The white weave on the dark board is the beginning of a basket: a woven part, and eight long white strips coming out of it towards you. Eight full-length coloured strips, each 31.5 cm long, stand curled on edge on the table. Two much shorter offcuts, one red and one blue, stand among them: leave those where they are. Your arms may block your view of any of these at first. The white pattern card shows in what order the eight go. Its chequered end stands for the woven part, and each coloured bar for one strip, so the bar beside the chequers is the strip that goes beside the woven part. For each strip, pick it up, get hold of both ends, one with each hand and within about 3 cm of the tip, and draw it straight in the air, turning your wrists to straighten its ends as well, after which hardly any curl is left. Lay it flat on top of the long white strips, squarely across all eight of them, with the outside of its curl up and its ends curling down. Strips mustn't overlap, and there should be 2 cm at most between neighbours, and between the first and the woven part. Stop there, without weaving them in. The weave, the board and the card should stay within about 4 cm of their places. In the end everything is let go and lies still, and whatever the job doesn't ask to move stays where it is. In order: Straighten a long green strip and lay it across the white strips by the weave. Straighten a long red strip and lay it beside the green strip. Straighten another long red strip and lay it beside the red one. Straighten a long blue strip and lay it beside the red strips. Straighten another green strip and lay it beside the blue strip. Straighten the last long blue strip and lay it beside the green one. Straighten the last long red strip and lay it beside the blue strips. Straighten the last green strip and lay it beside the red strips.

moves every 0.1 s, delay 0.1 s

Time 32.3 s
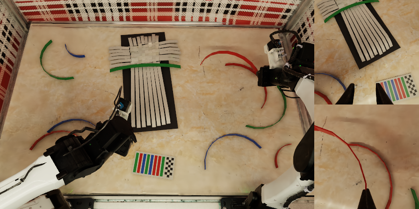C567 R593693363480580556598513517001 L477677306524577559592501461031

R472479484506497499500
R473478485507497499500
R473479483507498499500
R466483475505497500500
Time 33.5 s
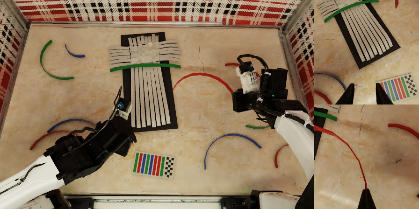C567 R567691340475580555596512526001 L477677306524577559592501461031

R475486481504499501500
R477486482504500501500
R476489479504500501500
R468491470503498500500
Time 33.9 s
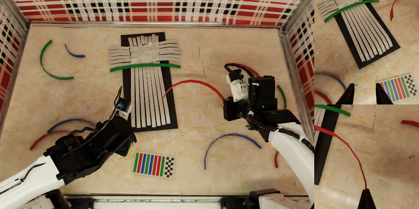C567 R557690332474579555595511530001 L477677306524577559592501461031

R477489479503499501500
R479488480503501501500
R478491478503501501500
R470493470
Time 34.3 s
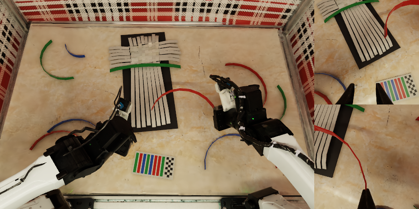C567 R548690324471579555594510534001 L477677306524577559592501461031

R478491478502500501500
R481491479
R482492479502502501500
R479492476
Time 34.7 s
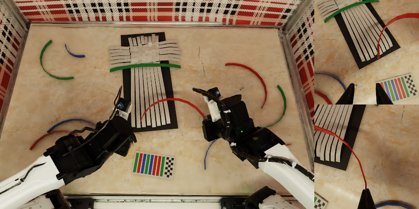C567 R539690316470579553592510537001 L477677306524577559592501461031

R482491479503501501500
R491491488503503501500
R494492491503503501500
R494492492502503501500
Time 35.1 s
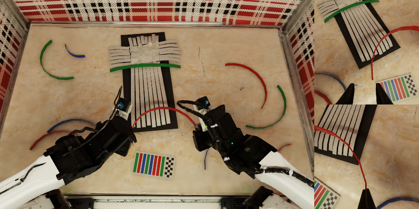C567 R533690311469579553592510538001 L477677306524577559592501461031

R492491490502502501500
R493491491503501501500
R494490493503501501500
R494490494503501501500
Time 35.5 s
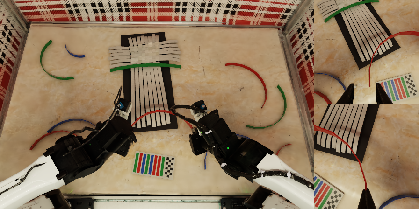C567 R530690308469579553592510539001 L477677306524577559592501461031

R494490494503501502500
R494490494503501502500
R496490496503501502500
R498490498503501501500
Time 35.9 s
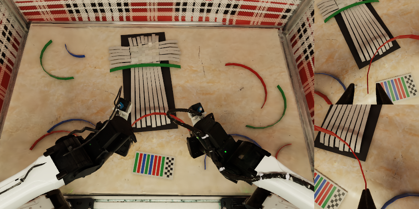C567 R529690306469579553591510539001 L477677306524577559592501461031

R499490500503502501500
R499490500503501501500
R499490500503501502500
R499490500
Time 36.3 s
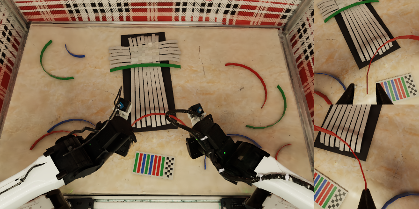C567 R529690306470579553592509539001 L477677306524577559592501461031

R499490500
R499492500
R499494501
R499496501
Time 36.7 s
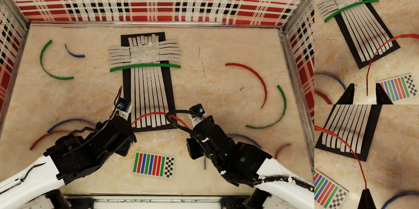C567 R529688306469578555592510538001 L477677306524577559592501461031

R499497501
R499497501
R499497501
R499498501
hold
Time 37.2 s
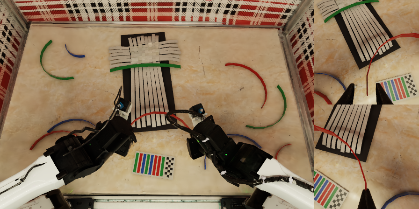C567 R529688306469577555592510538001 L477677306524577559592501461031

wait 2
L500508499499500502500
L500515498499500504500
L501520497499500505500
L501520498500499505500
L501513500501499503500
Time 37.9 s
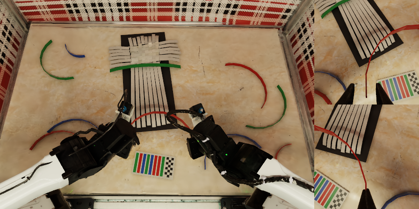C567 R529688306469577555592510538001 L478683304520580557591505460031

L500509502502498502500
L500503503502498501483
L500501503502498500483
L500499503502498500490
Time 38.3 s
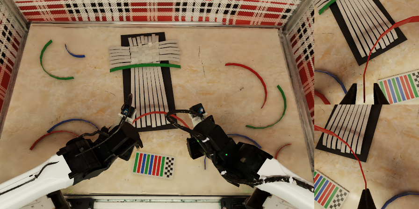C567 R529688306469577555592510538001 L478685304519580557592507460015

L500499502
L499499502
hold
L499500501501499500487
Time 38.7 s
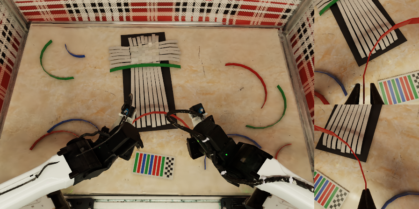C567 R529688306469577555592510538001 L478685304519579558592507461014

L499500501501499500487
hold
hold
hold
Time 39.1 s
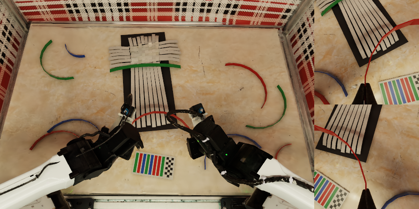C567 R528688306469577555592510538001 L478685305518579559592507462001

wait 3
R505502500500492499500 L494502500499508500500
R511504501501484498500 L489504500499516500500
R513506500503477497500 L486505499499524500500
R515509499504473495500 L487507497498528501500
R513513497504471494500 L489511494497531503500
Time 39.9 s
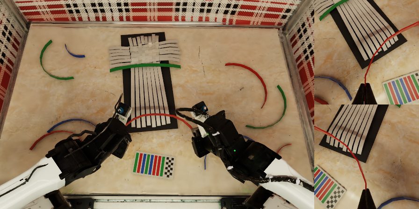C567 R531687307459576551584510553001 L474685307529577557587505450001

R512514497504470493500 L491512493497532504500
R510514495504470493500 L492513491497532504500
R509514494504470493500 L492513490497532504500
R507515493502470493500 L493515489497532504500
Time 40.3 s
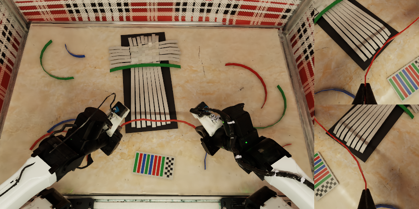C567 R534687309448574543567504574001 L472686308544576548570504429001

R506515492502470494500 L494515489497532504500
R506514492501470494500 L495514489497532504500
R505511492501470495500 L496511489497532503500
R508512492500470493500 L492511491497532505500
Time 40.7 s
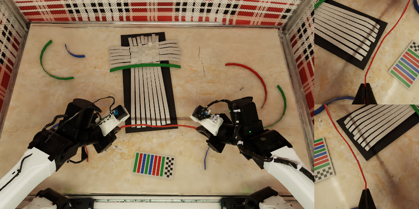C567 R535690309441575530545499590001 L471689308554577533548504412001

R511513492499470492500 L488512492497531506500
R513516489498470491500 L485514490497531508500
R516518487497471489500 L483516488497531509500
R518519484496471488500 L480517486496530511500
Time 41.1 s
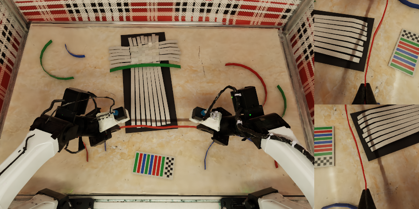C567 R535691311437576515518496598001 L470691309561577517520505402001

R521520483495472487500 L478518486495529512500
R528524482494484484500 L471521485495517516500
R535528480493495481500 L463526484494505518500
R542532479492508478500 L455529483494492521500
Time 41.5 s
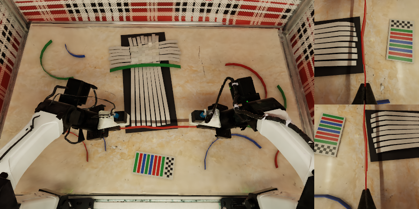C567 R536692312437577505496491600001 L470693310563578505498508400001

R550536481491517475500 L448534484492483524500
R550535482491517474500 L447533487492482525500
R550533486491516474500 L448530490491483526500
R545532503494514476500 L449529504495485525500
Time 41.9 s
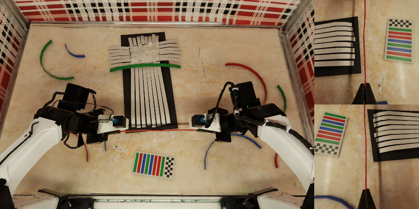C567 R536693310437577507500490599001 L470694308564576508501509400001

R540532516497512478500 L449528516499486523500
R539532517497512479500 L450528517499486523500
R535530525500511481500 L452526524500487521500
R531526530502510483500 L455522530503488519500
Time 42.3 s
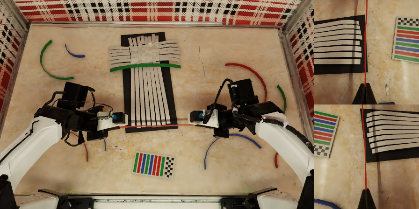C567 R535694316436576512500485599001 L469695313564576513504514401001

R527524538504509485500 L457519537506489517500
R527523532503509485500 L459518531505490517500
R523521533504508488500 L463516532506491515500
R519519535506507490500 L467514535507492513500
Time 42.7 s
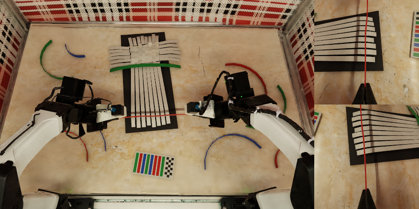C567 R533695326436575518501478597001 L467696322563575521506522403001

R514518542507505492500 L470512541509492511500
R515517534506505492500 L472511535508492510500
R510513535507504494500 L477508536509494508500
R504510536508502496500 L482505538511496506500
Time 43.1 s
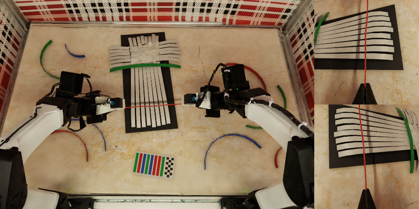C567 R531696336436573524501470595001 L465698331562573528508529405001

R498509541509500499500 L486503543512497504500
R499509533507500499500 L488502536510497504500
R497510533508499500500 L490502537511498503500
R494510535509499500500 L491503540513498502500
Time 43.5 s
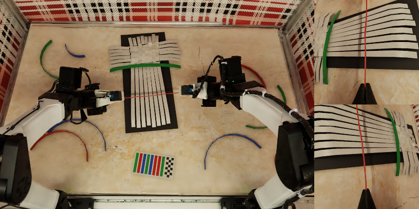C567 R529697348435569531501459591001 L464699341561570537510539409001

R490512541511498501500 L492504545515499502500
R492511530508498501500 L494502536512499501500
R493512530509498501500 L494502537513499502500
R493513531509498500500 L493503539514499501500
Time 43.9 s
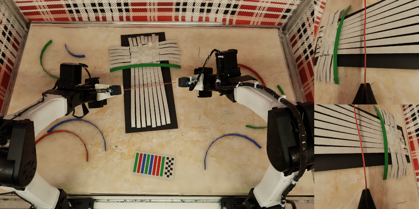C567 R527699360434565538501450586001 L462702351560566545512548413001

R493516534509498500500 L492506541514499501500
R494518530508498500500 L492506538513499501500
R496514518505499500500 L494500528510499501500
R497512515504499500500 L494497525509499501500
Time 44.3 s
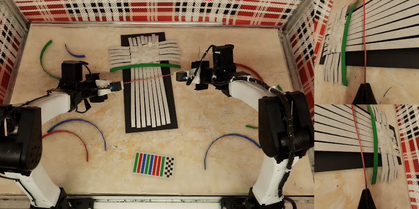C567 R525702370433560544500441581001 L461706360559562552513556418001

R497512513503499500500 L495497524509499501500
R497514513503499500500 L495500523508499501500
R498517509 L495502520507500501500
R498516507500499499500 L495501518506500501500
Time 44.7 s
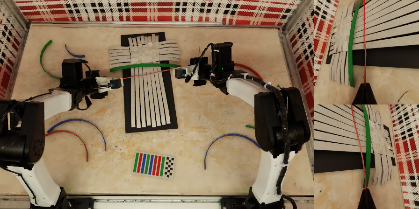C567 R525703375433557547500437578001 L460707364558559556514561422001

R498515507500499499500 L495499517506500501500
R498515506501499500500 L495499517506500501500
R499516506 L496500516505500501500
R499516504 L496500514504500501500
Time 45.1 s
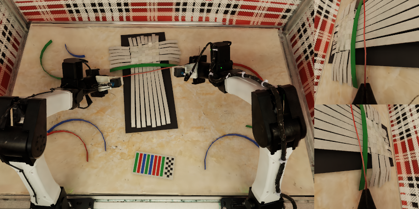C567 R524703378432555549500434575001 L459708367558557558514563424001

R499515501 L497498512504500500500
R500514498 L497497509503500500500
R500514497 L497497508
R500515496497499499500 L498498507
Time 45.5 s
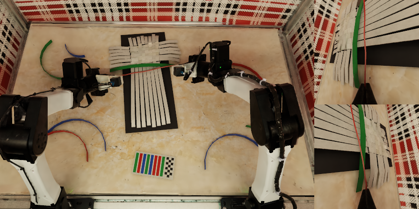C567 R524703379432555549501433574001 L459708369557556559514565425001

R500515496497499499500 L498498507
R500514496497499499500 L498498506
R500511496 L499497504
R500507497 L499497502
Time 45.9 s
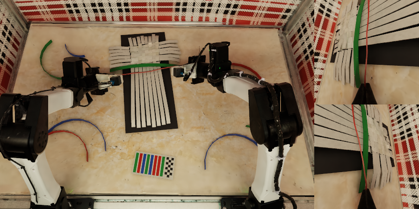C567 R524706379432555548500434575001 L459708370557556560514565425001

R501504498 L500497501
R501504498 L500498500
R501504498
R501504498
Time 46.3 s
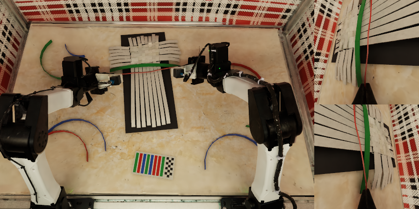C567 R523706379432555548499434575001 L458708370557556560514566426001

R501503498
R501503498
R501503498
R501502499 L502499499
R501502499 L502499499
R501502499 L502499499
L502499499
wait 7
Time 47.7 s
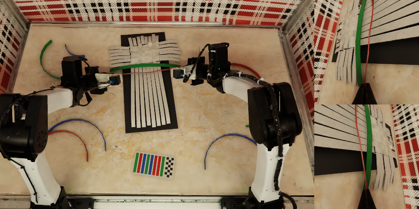C567 R523707378432556547499435576001 L458708370557556560514566426001

hold
R500504501 L501502504
R500508501 L501505509
R500509501 L501507509
R500509501 L501507507
R500507500 L501507503
R500507500 L501507501
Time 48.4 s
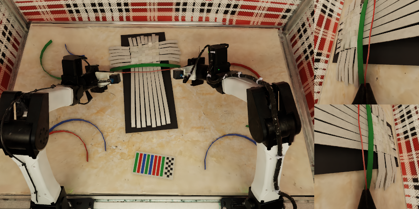C567 R524708379432556548499435576001 L458709373558555561514567427001

R500506499 L501507501
R499507499 L501507500
R499506499499499500526 L501507500498500501526
R499506499499499500526 L501507500498500501526
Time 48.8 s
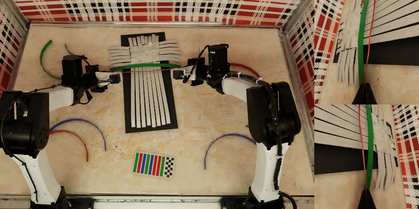C567 R524709379433556548499435576008 L458709373558554561514567427009

R499504499499499500518 L500507500498500501518
R498496500 L499505500
R498492501 L498503500
R498492502 L499502500
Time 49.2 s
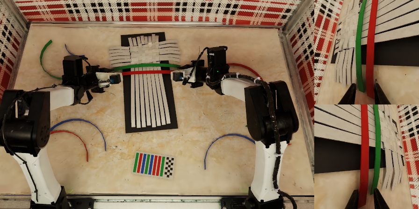C567 R524712378433558547499436577026 L459710373559555560514566426026

R504484496 L495495495
R509476491 L492489490
R514466482499505503500 L485478481498496500500
R518457477496511506500 L478467473497493498500
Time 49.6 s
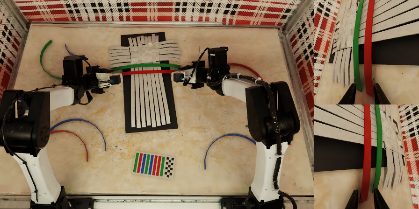C567 R526711375434559546499438578026 L458710371558557558514564424026

R513456474495515507500 L472467467495490496500
R509460476494518508500 L469474465493488494500
R506471481494517507500 L474488467491489494500
R504477481493518507500 L475497465489489493500
